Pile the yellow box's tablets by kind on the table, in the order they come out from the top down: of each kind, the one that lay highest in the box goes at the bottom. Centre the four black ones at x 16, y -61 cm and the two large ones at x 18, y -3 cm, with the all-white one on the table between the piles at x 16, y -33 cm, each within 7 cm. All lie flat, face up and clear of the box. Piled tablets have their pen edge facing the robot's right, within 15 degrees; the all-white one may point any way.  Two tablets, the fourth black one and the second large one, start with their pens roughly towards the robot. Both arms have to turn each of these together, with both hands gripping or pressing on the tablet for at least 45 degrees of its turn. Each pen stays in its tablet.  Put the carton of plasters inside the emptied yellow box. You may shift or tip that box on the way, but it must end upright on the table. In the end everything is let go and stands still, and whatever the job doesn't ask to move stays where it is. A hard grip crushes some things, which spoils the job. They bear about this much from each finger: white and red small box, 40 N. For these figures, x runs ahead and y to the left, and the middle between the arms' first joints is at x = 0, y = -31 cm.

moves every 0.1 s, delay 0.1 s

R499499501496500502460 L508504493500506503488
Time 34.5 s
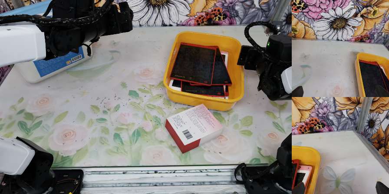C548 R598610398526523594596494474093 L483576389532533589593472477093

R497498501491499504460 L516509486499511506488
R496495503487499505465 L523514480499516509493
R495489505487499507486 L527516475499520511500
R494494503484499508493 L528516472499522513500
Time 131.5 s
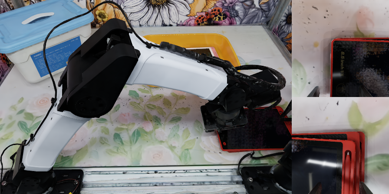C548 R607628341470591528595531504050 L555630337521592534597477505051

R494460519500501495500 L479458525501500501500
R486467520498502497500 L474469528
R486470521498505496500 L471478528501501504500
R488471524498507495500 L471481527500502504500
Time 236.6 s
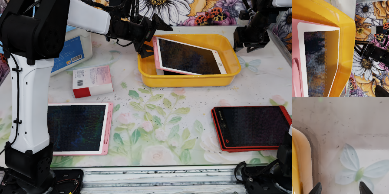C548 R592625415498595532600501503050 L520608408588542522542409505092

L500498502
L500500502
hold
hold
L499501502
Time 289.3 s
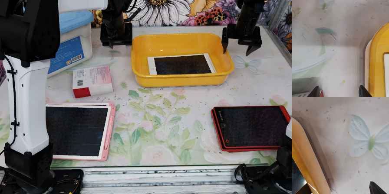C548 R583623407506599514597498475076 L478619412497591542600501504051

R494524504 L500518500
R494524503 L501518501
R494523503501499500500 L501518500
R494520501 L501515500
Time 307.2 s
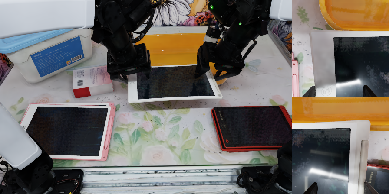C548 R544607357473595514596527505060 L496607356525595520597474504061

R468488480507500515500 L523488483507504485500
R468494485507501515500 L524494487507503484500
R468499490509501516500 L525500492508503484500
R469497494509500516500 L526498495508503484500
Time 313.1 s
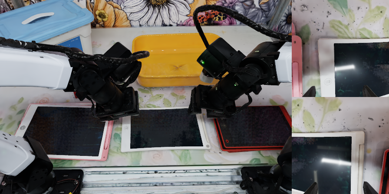C548 R538622343469592524595531502060 L489622343528592528595470502061

R470468522500495495500 L459468515500499506500
R465474524500494494500 L457471516500500506500
R467485523501494493500 L461480514500502506500
R471493521501494494500 L467488512500503505500
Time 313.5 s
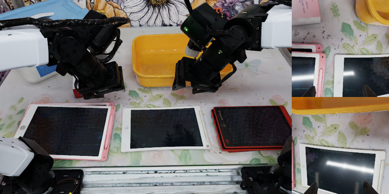C548 R524608354467591526594532508060 L476610352523591534596473508061

R474499519501495494500 L471494511500504504500
R473505520501495494500 L473498512501504503500
R470507522502495495500 L474500516502504502500
R468510523503494495500 L476502517503504501500
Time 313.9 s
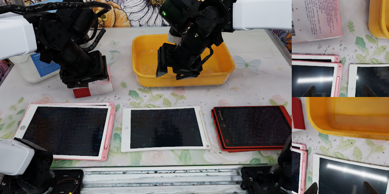C548 R514606362468591528595530512060 L466609358519591536597476509061

R478511516502495495500 L485502513503504500500
R476511517502495496500 L487503515503504500500
R473510519503495497500 L485505518503503500500
R466510525503495497500 L479507523503502500500
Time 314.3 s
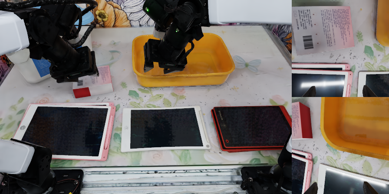C548 R506606369468590529594528517060 L458608363518590540597477509061

R474512517502496497500 L485506518503502500500
R474513517502496496500 L487505518504503500500
R473513518502495496500 L485504520504503499500
R466512524503495496500 L479506524504502499500
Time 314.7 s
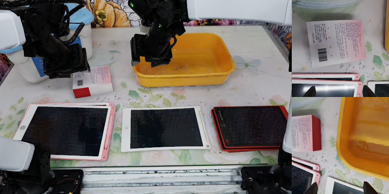C548 R496606377466589532594528521060 L451609369516589543597478510061

R477515515502496496500 L486505519503502499500
R480517512501496495500 L489502520505503499500
R481517511501496495500 L490499520505503499500
R476514515501496496500 L487500521505502499500
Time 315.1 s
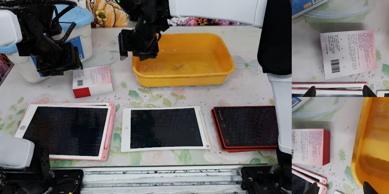C548 R488606384465587534593527525060 L444611374514588545597479511061

R481517511500496495500 L490500519504502499500
R487519506499497494500 L494500516504503499500
R490519503499497494500 L496500514504503499500
R491519502499497495500 L496500512503502499500
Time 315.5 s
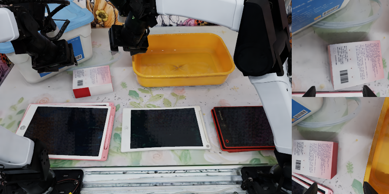C548 R482606389464586536592527528060 L440611378513587548597479510061

R492519501499497495500 L497501511503502498500
R493519501499498495500 L498501510502502498500
R492519501499498495500 L498501510502502498500
R492519501498498495500 L499501510502502498500
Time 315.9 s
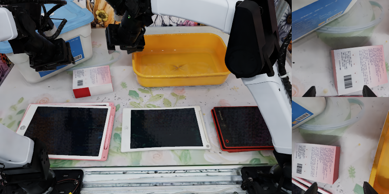C548 R479606391464586537592526530060 L438612380513586549597479510061

R493519501498498495500 L499500509502501498500
R496520498498498495500 L500500507
R499520496498498495500 L502500506
R500520495498499495500 L503501505
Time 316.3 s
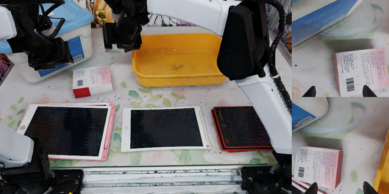C548 R478606392463585537592526531060 L436611381513586550597479511061

R500520495497499495500 L503501505
R500520495497499495500 L503501504
R499520495497499495500 L503501504
R499517496498499496500 L503501504
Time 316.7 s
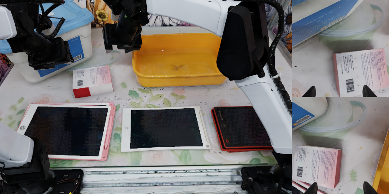C548 R478608391465587536592525531060 L437612381514585550597479510061

R499511498 L502500503
R500503500 L501500502
hold
hold
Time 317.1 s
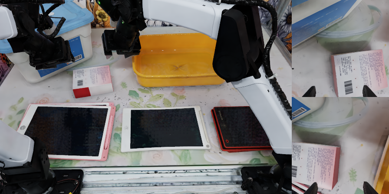C548 R477611390467588534592523531060 L437612382515585551597477509061

hold
hold
R500507497500500500460 L499508499500500501460
R499514493501501499460 L497515498500500501460
R499520490501501498465 L496522497499500500467
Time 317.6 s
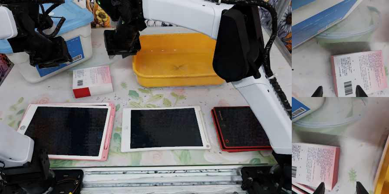C548 R478614390468589534593521531021 L437612383515584552597478508022

R497516488502501499486 L496530495498499500487
R493507490504501502495 L497531495498499500494
R493503492505502504500 L498529495
R494501494505503505500 L497528497
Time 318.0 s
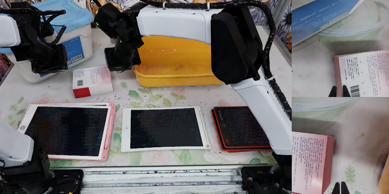C548 R478627385474591532593515532004 L436620382515585551597478510008

R494498496506503505500 L497529497
R493497500506503507500 L499531498
R493498503505502507500 L501533497
R492498507505502507500 L502530498
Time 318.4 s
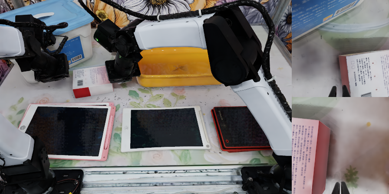C548 R478635383476591533594513532004 L435628382514585550597478510008

R491497510504502507500 L502526498
R491499513503502505500 L503519499
R492503515502502504500 L504515499
R492505514501502502500 L506511498
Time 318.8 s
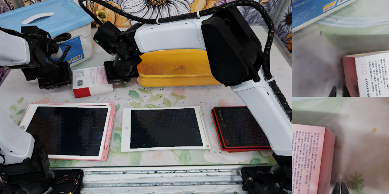C548 R475635385472589536593516533004 L435634382514585551597478510008

R493504514501502502500 L507510496
R494502512 L508509495
R496499510 L510509494
R493497507500501503500 L511509493498501498500
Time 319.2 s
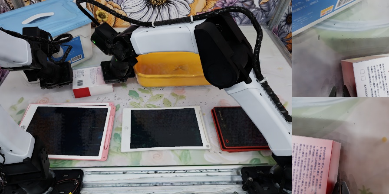C548 R472636387471588537593517533004 L436634384515584553597478508008

R491496504499500505500 L512508493498501497500
R486495501499499507500 L515507493498502496500
R481494499499497509500 L518506494498503494500
R477492497500497510500 L520506494498505493500
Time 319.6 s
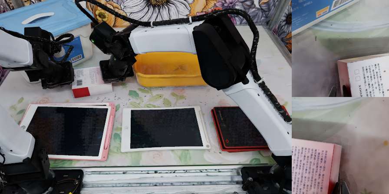C548 R472636388471588537593517533004 L436634384515583553597478508008

R473491496500498512500 L523505494498507492500
R472490495500502512500 L522505494498511492500
R471490492500505513500 L522506494497515492500
R471489492500506513500 L521505494497515492500
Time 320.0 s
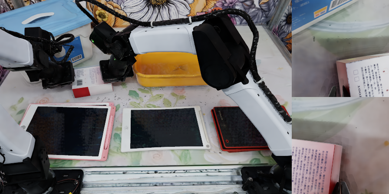C548 R471636388471588538594518530004 L437634385516583553597477505008

R471489491501506512500 L521504492497515492500
R472487491501503512500 L522501490497512492500
R473485493501501511500 L523499489497510492500
R474481494501500511500 L524496489496509492500
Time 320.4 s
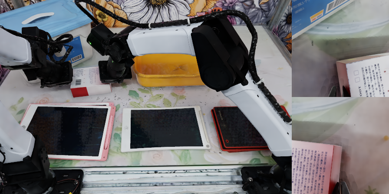C548 R471636387472588540595519525004 L436635385519583552598478500008

R475478495501499511500 L524492490496508492500
R474470496501499511500 L524484490497508491500
R474463496501498511500 L524477490498508491500
R475455496502498511500 L524468490498507492500
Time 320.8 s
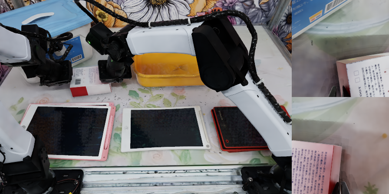C548 R471633387473588539595518524004 L436632385519584551597478500008

R476452496502498511500 L525463490499507492500
R480449496502498512500 L529459491499507492500
R485446496502498512500 L533457491499507492500
R493445495501498511500 L541459489498507491500
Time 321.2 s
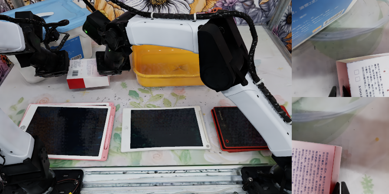C548 R471626387474589539596517524004 L436621386519583552598478499008

R498437497502498512500 L547461487497507491500
R502427501504497515500 L550465489497506491500
R503422504505497517500 L551468490496505492500
R507427505506495517500 L555475491495504492500
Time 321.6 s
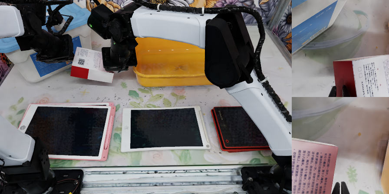C548 R480619387479590537597514520004 L445609389522581554597477495008

R508437505505494516500 L557480492494504493500
R510451506504494515500 L559488495494504493500
R511459509504494515500 L560494499494504493500
R499466506504494516500 L549501496494504492500
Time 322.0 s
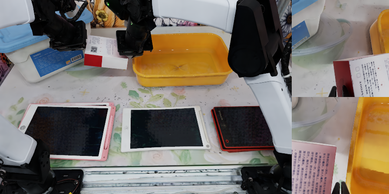C548 R493611390480590538597514519004 L457602391522581554597477494008

R498467508505494516500 L548502498494503493500
R499465512506494517500 L550500502496503493500
R497465511506495517500 L547499502497504494500
R502463514507495517500 L552499504498505493500
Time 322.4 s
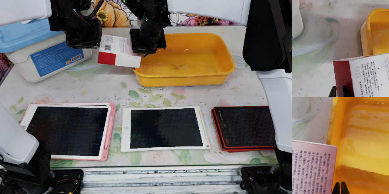C548 R503611393481591536597513518004 L467603394523583551597477494008

R502464514508494517500 L554498505498504493500
R498466512507494517500 L550497505499504493500
R503467514507495517500 L554498505499504493500
R503468515507494517500 L555498506500504493500
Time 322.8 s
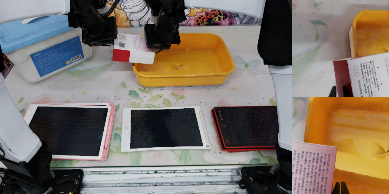C548 R512610397480591536597514518004 L476604397524583550597476494008

R500470512507495516500 L552497505500504493500
R503470514508495515500 L555498505500505493500
R505472514508494515500 L557497506500505493500
R500472512508494515500 L552496505500505493500
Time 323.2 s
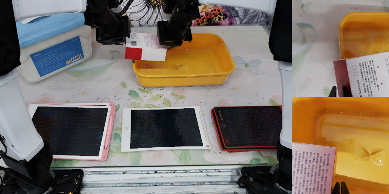C548 R522610400480591536598515516004 L487605402524583550597476493008

R504474513507494515500 L556498504500505493500
R504475514507493515500 L557499503500504494500
R499475511507493514500 L551499501500504494500
R502476512507494514500 L555500501499505494500
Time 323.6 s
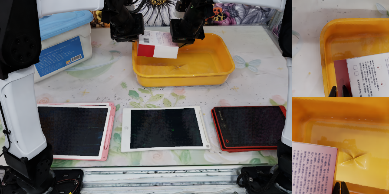C548 R533611405480591536598515514004 L498606406525583550597476491008

R502476511508493514500 L555501501499505494500
R498475510508493514500 L551499500499505494500
R498476509508493513500 L551501497499505494500
R494477508508492513500 L546501495499504494500
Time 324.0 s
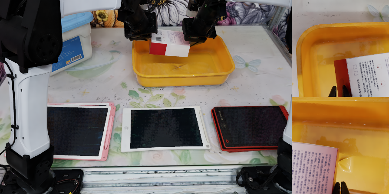C548 R541612408480591537598516513004 L506608410526583550596475490008

R493477508507493513500 L546501496499504494500
R489477506507493513500 L542500494499505494500
R486477505507493513500 L539500492499505494500
R483478504507492513500 L537500491499505495500
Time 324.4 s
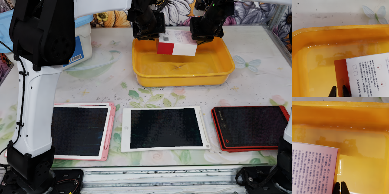C548 R547613410480591537598516513004 L512609412527582550596475490008

R483479503507493513500 L537500491499505495500
R484479503506493513500 L537500491499505495500
R483479502506493513500 L536500490499505494500
R482478503506493513500 L536499490500505494500
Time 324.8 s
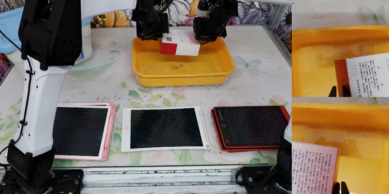C548 R550614411480591537598516513004 L515610413526583549596475490008

R482479503506493512500 L536499490500505494500
R480479502506493512500 L534499490500505495500
R478479501506493512500 L531498490500505495500
R476480500506493512500 L529497488500504495500
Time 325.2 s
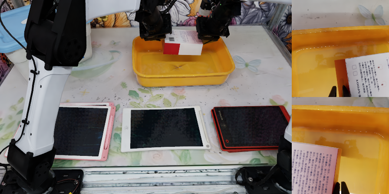C548 R551614412480590538598516513004 L517611414527583549596475490008

R475480500506493512500 L528496488500504494500
R475480500506493512500 L528496488500505494500
R475479499506493512500 L528496488500505494500
R476480499505493512500 L527496489500505494500
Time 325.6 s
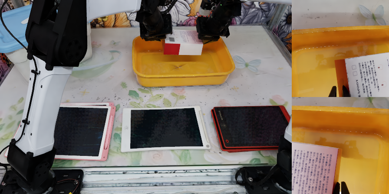C548 R551614412480590538598516514004 L517611414526583550596475490008

R475480500505493512500 L527496489500505494500
R475480500505493512500 L526496489500505494500
R475480500505494512500 L526496489500505494500
R475488500505494512500 L527499490500506494500
R475495500505494512500 L527502490500506494500
R475505500504494512500 L527513490500506494500
